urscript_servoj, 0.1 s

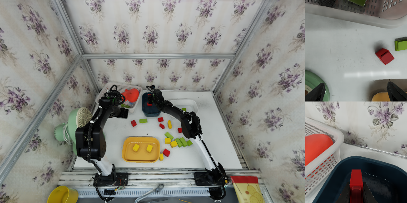R joints 32 152 126 -2 6 9, 604 71 98, 81 40 -43, 40 -91 -10, 15. L joints -3 99 83 -60 1 1, 369 287 141, 26 -1 -97, -5 -100 0, 89. Camera -123 64 889, 64 -1 -77, -1 -100 1
servoj([0.5517, 2.6472, 2.2044, -0.0323, 0.1116, 0.1505]) # right
rq_move(212) # right
servoj([-0.0574, 1.7224, 1.4476, -1.0438, 0.0139, 0.0136]) # left
rq_move(0) # left

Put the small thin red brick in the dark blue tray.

servoj([0.5593, 2.6890, 2.2683, 0.0386, 0.0928, 0.1214]) # right
rq_move(255) # right
